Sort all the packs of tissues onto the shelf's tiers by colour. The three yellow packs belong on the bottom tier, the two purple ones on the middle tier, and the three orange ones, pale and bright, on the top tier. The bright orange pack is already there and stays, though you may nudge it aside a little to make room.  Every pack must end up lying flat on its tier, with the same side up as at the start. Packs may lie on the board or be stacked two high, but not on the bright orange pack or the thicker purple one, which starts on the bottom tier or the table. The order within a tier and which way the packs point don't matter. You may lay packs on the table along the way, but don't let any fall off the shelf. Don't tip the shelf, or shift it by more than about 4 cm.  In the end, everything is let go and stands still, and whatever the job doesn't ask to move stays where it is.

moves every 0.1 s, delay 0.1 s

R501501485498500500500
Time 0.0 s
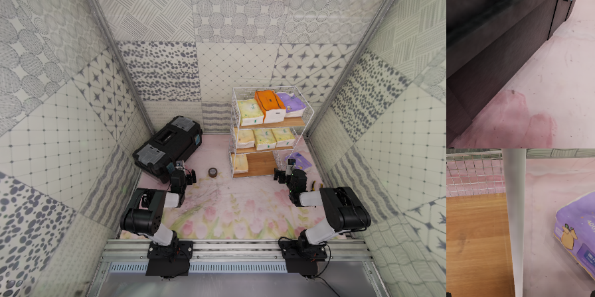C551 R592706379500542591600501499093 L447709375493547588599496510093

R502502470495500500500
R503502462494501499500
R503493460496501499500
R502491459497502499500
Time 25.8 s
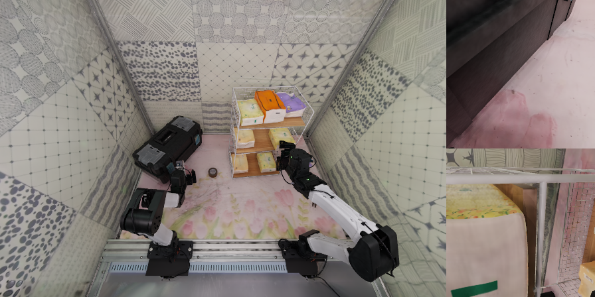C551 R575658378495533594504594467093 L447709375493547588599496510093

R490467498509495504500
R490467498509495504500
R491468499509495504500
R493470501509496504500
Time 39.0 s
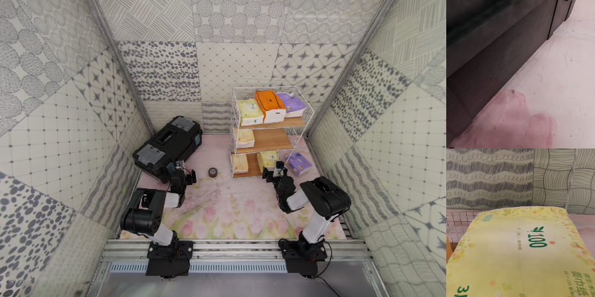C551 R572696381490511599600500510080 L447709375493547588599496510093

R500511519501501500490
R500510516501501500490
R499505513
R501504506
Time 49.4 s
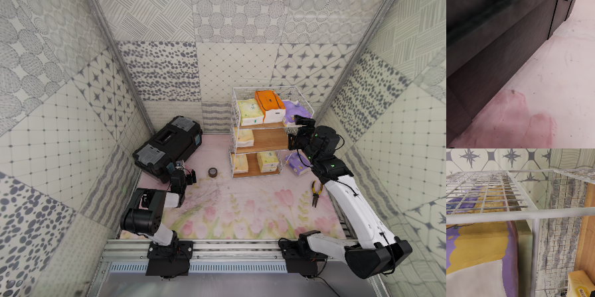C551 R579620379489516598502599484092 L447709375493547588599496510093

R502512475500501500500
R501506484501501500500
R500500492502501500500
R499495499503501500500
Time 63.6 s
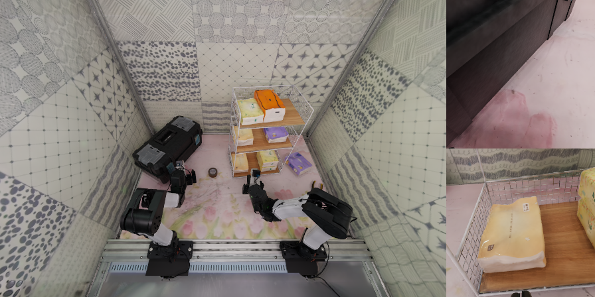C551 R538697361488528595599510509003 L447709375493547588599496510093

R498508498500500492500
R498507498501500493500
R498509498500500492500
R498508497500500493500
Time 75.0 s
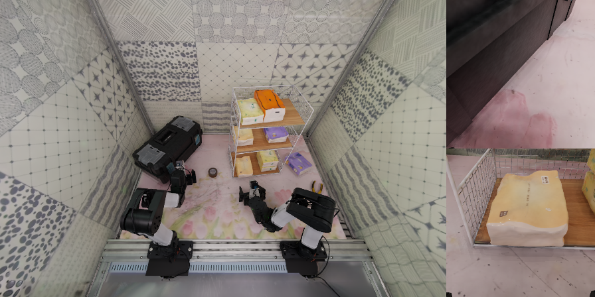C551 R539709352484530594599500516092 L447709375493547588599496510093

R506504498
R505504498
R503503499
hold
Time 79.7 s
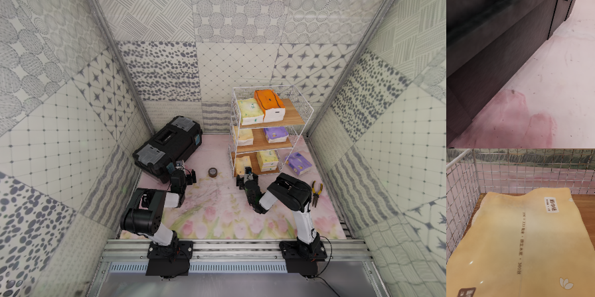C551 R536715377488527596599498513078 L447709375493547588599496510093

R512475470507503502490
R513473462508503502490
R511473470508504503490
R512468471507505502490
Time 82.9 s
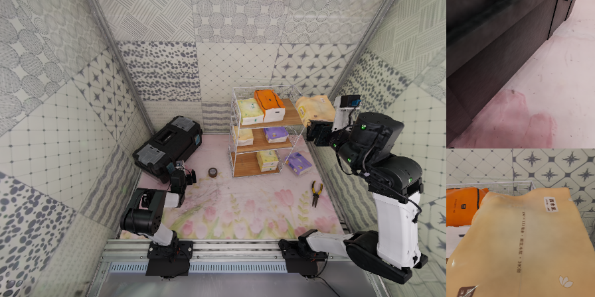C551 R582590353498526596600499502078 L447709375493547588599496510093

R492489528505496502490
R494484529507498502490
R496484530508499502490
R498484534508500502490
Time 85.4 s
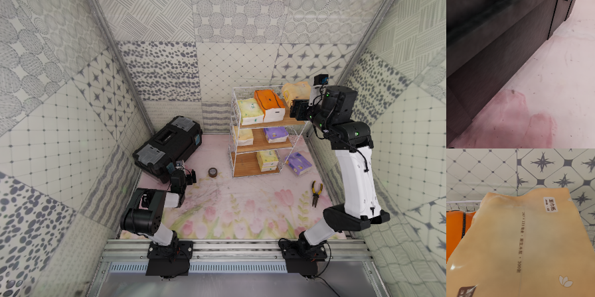C551 R578593384497528596600499503078 L447709375493547588599496510093

R501499498
hold
R500500498
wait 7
R500506501503500501490
R499511504506500501490
R499522505505500501490
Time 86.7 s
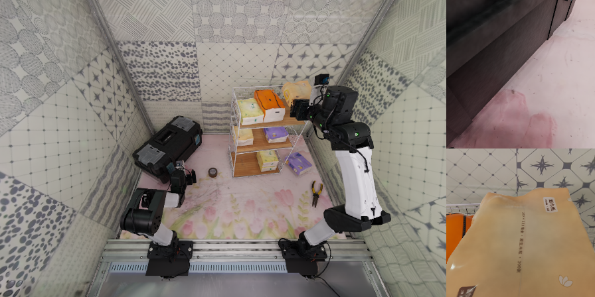C551 R578594384497527596600499503078 L447709375493547588599496510093

R498522507506500502490
R498523508505500502490
R498525508505500501490
R499526506503500501490
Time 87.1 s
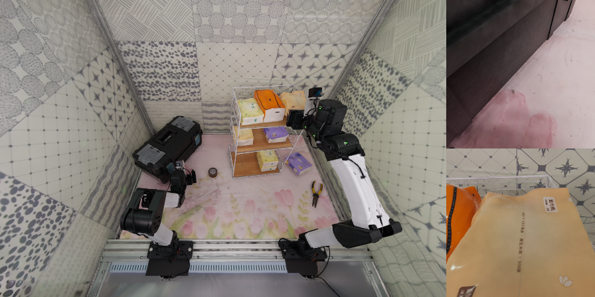C551 R578606384497528596600499503078 L447709375493547588599496510093

R500527505501500500490
R500516504
R500506503
R500500502
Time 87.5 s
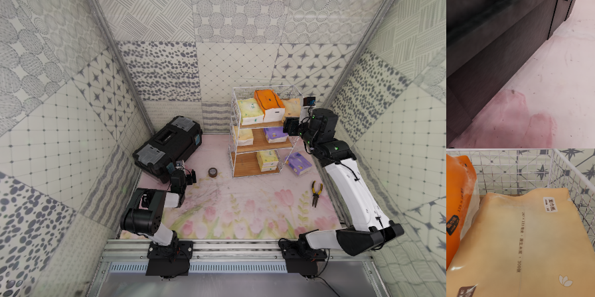C551 R578614385497529596600499504078 L447709375493547588599496510093

R501500502502500501516
R501501502502500500516
R501502501501500500514
R500505501
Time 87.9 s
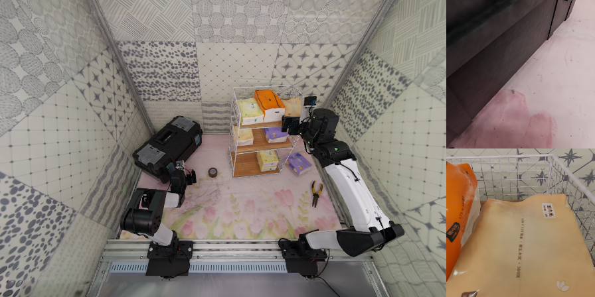C551 R578612385497526597600500504092 L447709375493547588599496510093

R500507502
R500508502
R501507494
R501507486497501499500
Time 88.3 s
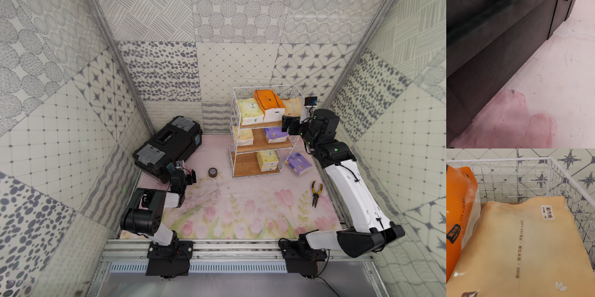C551 R578613385497525597600500504092 L447709375493547588599496510093

R501505486
R501500483
R501499484
R500503485
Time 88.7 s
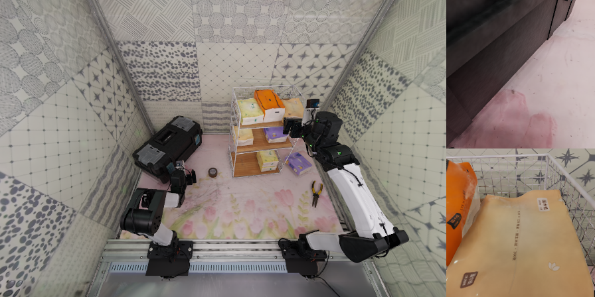C551 R579612381496525597600500504092 L447709375493547588599496510093

R499505489
R499506490
R500507490
R500506489498501499500
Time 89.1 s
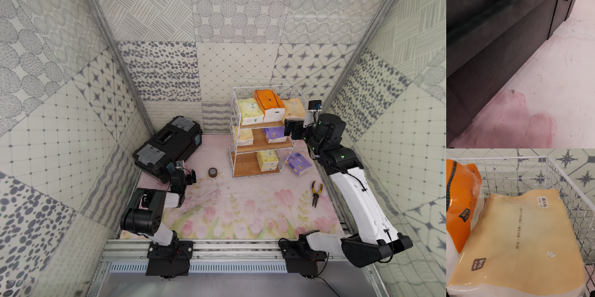C551 R579612378496525597600500504092 L447709375493547588599496510093

R500504488
R500503488
R500502492
R500504495
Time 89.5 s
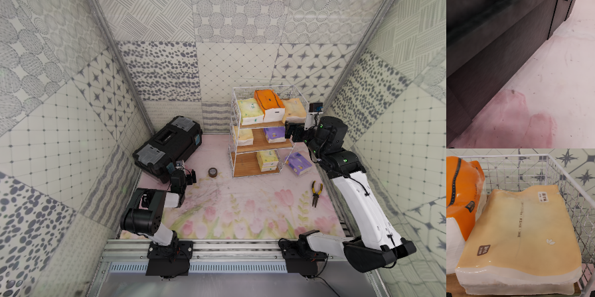C551 R579611375495524597600500505092 L447709375493547588599496510093

R500506498497501499500
R500507498497501499500
R500507498497501499500
R500506499497501500500
R500505499
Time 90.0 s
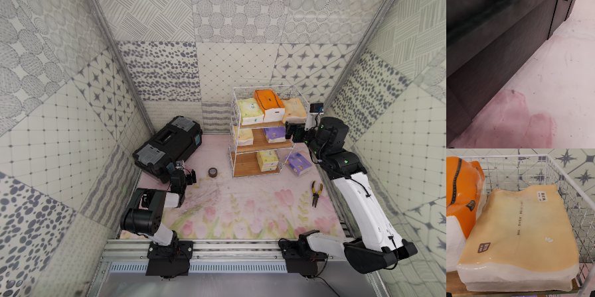C551 R579612375496525597600500504092 L447709375493547588599496510093

R500503499
hold
hold
hold
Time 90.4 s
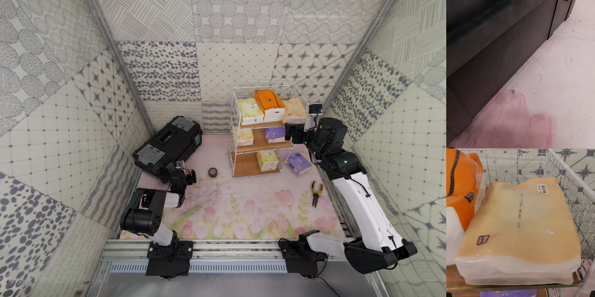C551 R579613374496527596600499504092 L447709375493547588599496510093

hold
hold
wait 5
R501497486500501499500
R503495471500502499500
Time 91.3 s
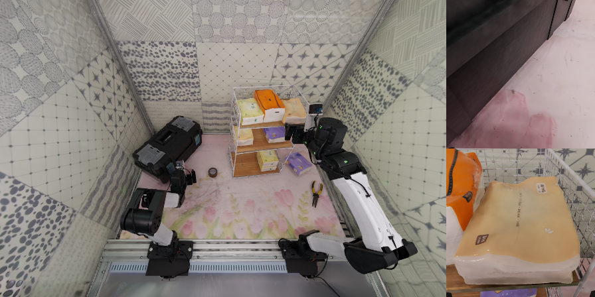C551 R579613374497527596600500504092 L447709375493547588599496510093

R505494467
R493493472503501501500
R478498483503499501500
R468505494502497500500
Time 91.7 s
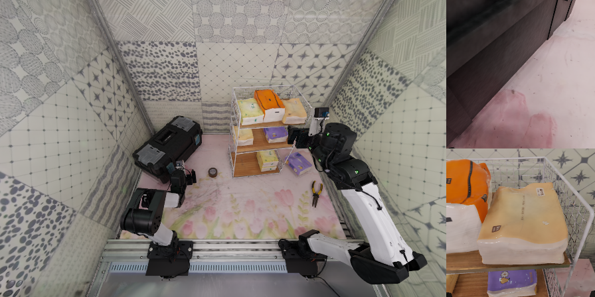C551 R577608365495523597600500505092 L447709375493547588599496510093

R465508501502496500500
R465506504503497500500
R461505505503496501500
R459505505503495500500
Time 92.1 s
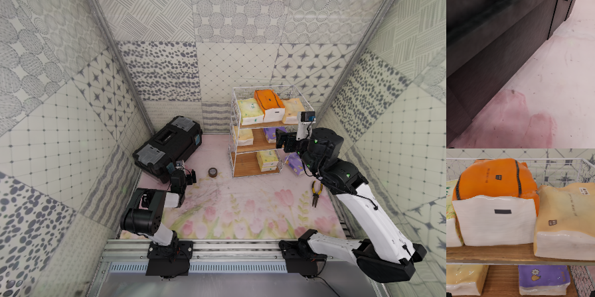C551 R563609362487521597599500513092 L447709375493547588599496510093

R460506504502495500500
R462507504502495500500
R473506504502497500500
R477506504502497500500
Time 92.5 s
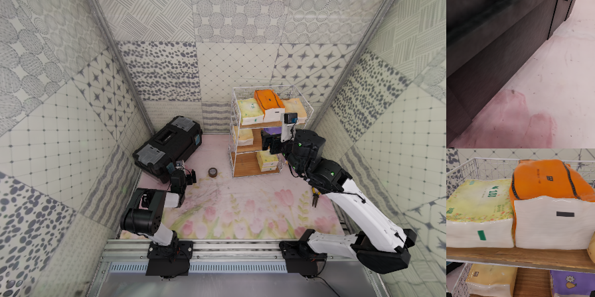C551 R550610362479519596598500522092 L447709375493547588599496510093

R481506503
R480506503501497500500
R481508504
R485508504500498499500
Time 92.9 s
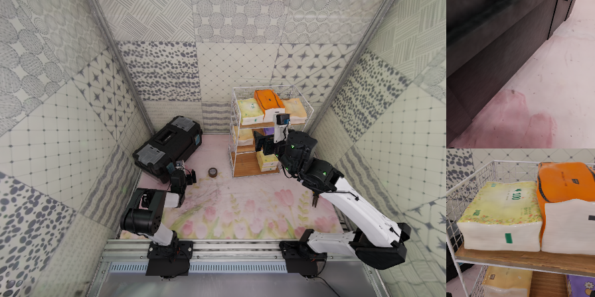C551 R544610362475518595597500525092 L447709375493547588599496510093

R486507503
R488506503500499499500
R489506503500499499500
R489505503
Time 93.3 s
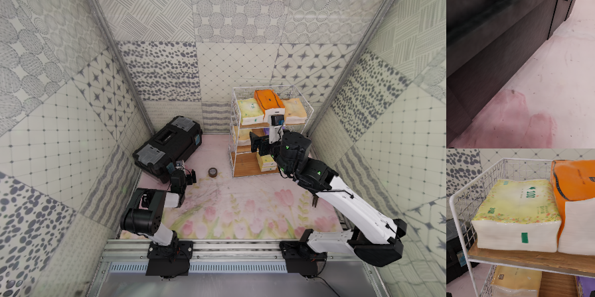C551 R540612362473518595596500527092 L447709375493547588599496510093

R490504502501499499500
R493502502
R496501503
R498502503
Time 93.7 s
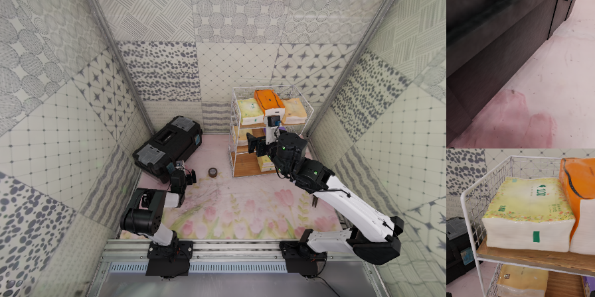C551 R537612362472518594596500529092 L447709375493547588599496510093

R498503503
R498504503
R498504503
R498504503
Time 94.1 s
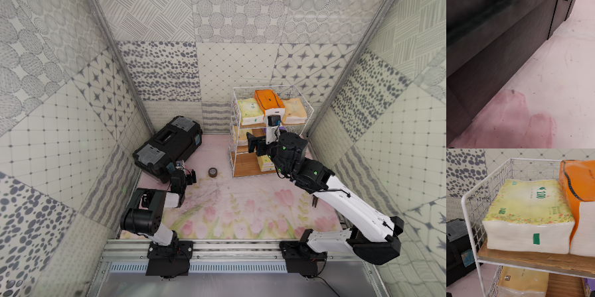C551 R537612362472517594596500529092 L447709375493547588599496510093

R498505502
R499505502
R500503501
hold
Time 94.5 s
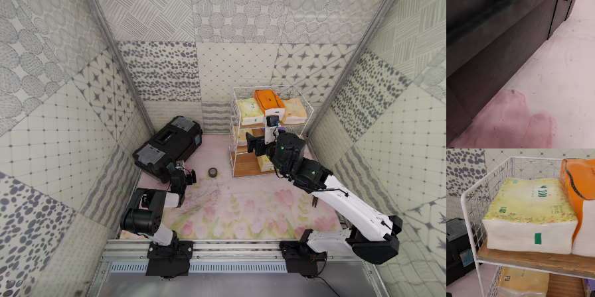C551 R537613362472517594596499528092 L447709375493547588599496510093

hold
hold
R497500510499499500500
R493501520499498500500
R491500528499497500500
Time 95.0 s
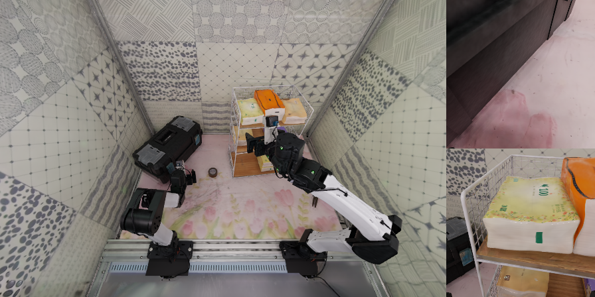C551 R536614364473518594596498528092 L447709375493547588599496510093

R493495531499497501500
R494488526501497503500
R494484522502497504500
R493486519502497503500
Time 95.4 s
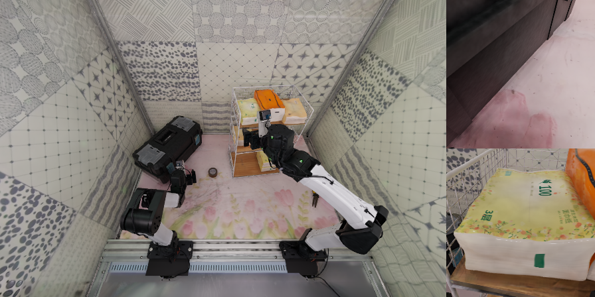C551 R535617374474522594596497527092 L447709375493547588599496510093

R493487518502497503500
R494488516502498503500
R496488514502498503500
R497489512502498502500
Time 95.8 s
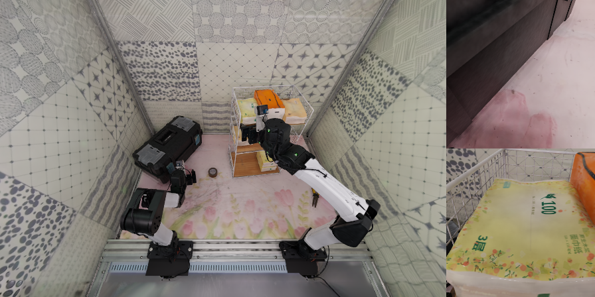C551 R533616380474521594596498527092 L447709375493547588599496510093

R498490508501498502500
R499491507
R499491508
R499492509
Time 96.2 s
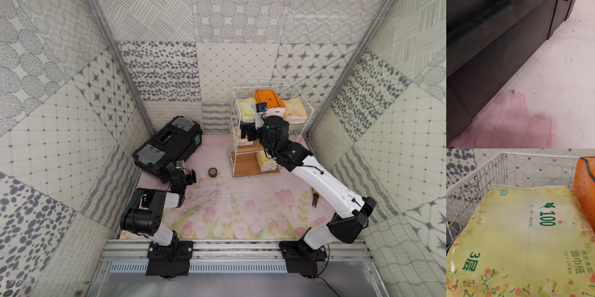C551 R532616383474521594596498527092 L447709375493547588599496510093

R499492510
R498493507
R498493504
R498493502
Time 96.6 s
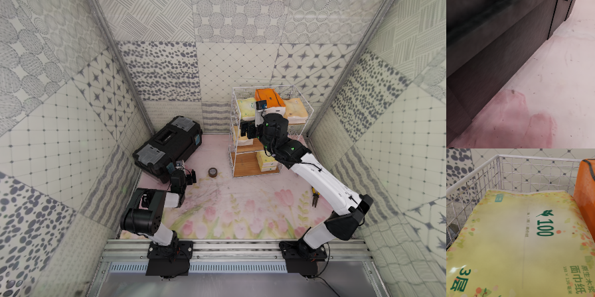C551 R532616385474521594596499527092 L447709375493547588599496510093

R498493501
R498493501
R498493501
R498494500
R498495499
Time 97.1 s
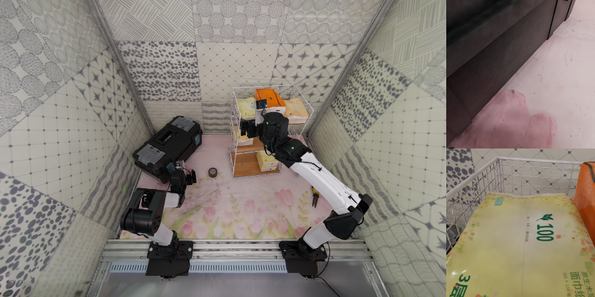C551 R532615386473521594596499528092 L447709375493547588599496510093

R499497499
R499498499
hold
hold
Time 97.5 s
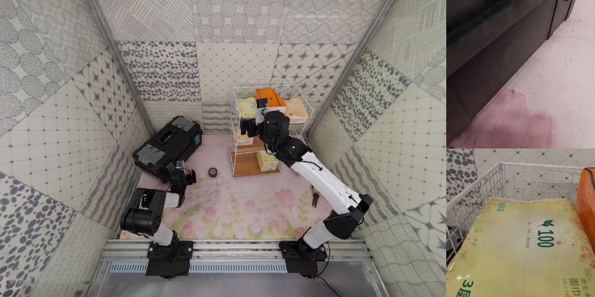C551 R532614386472520594596499529092 L447709375493547588599496510093

hold
R500501499500500500460
R500501499500500500460
R501501500500501500460
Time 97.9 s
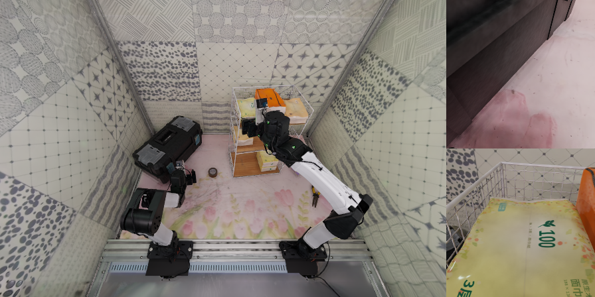C551 R532614386472520594596499529081 L447709375493547588599496510093

R501501500500501500460
R501501500500501500460
hold
R505497499501503500490
R507492497502504500490
R511487487504509500490
R516481477505514501490
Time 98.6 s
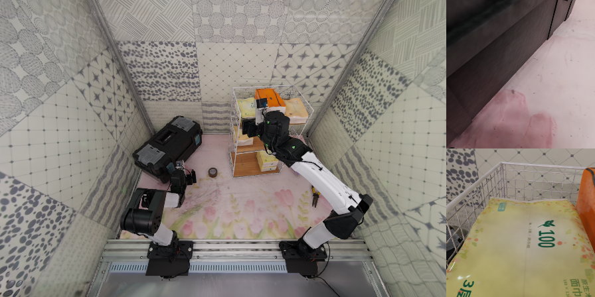C551 R532614386472520594596499528080 L447709375493547588599496510093

R517479463506516501490
R520477453507516502490
R523479460506515503490
R524483460505512503490
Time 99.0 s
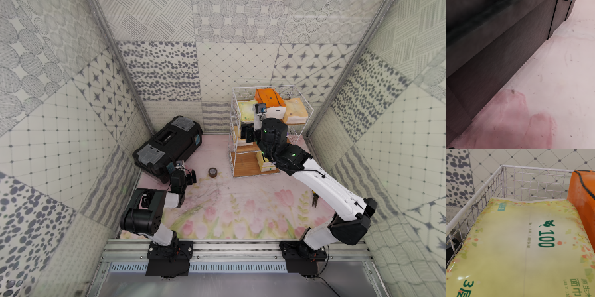C551 R532611376481517597598496520080 L447709375493547588599496510093

R523490460503510503490
R519497456501507501490
R518495453501506502490
R521493453501506503490
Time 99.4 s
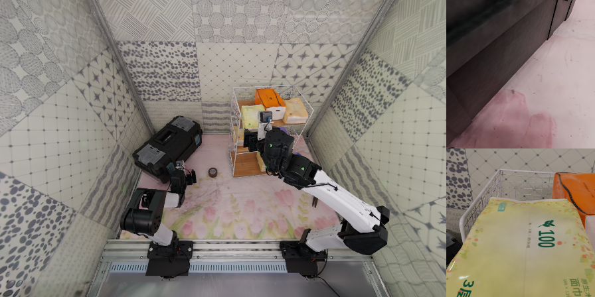C551 R534609363485514598599496516080 L447709375493547588599496510093

R522495455501507503490
R520503456501506504490
R518511458501505505490
R516516465501504504490
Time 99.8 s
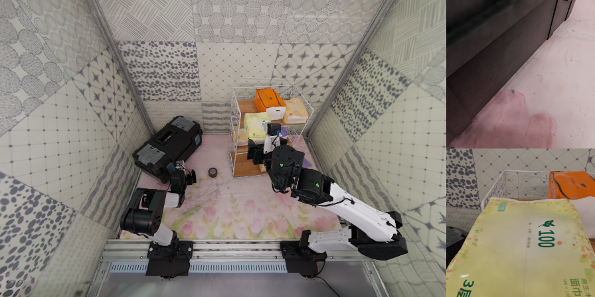C551 R536608348484512598599498517080 L447709375493547588599496510093

R514524479501504505490
R513530490501504506490
R511536496501503506490
R509536497501502507490
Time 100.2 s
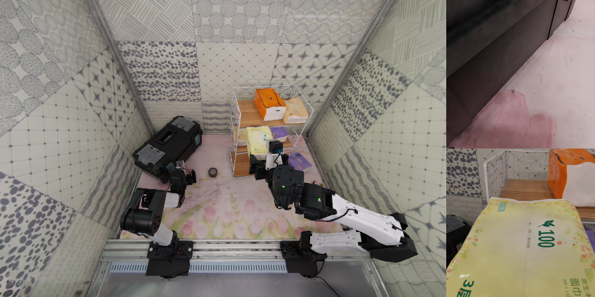C551 R538618341484514598599498517080 L447709375493547588599496510093

R509534498501502507490
R509532499501502508490
R507520499502501508490
R507521499502501508490
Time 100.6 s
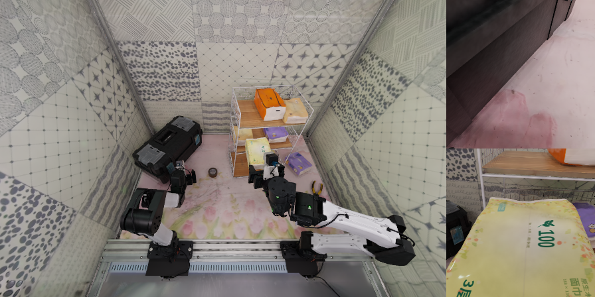C551 R539633340484515598599497516080 L447709375493547588599496510093

R507524499501501508490
R508533499501501507490
R506524500501501507490
R506524501501501507490
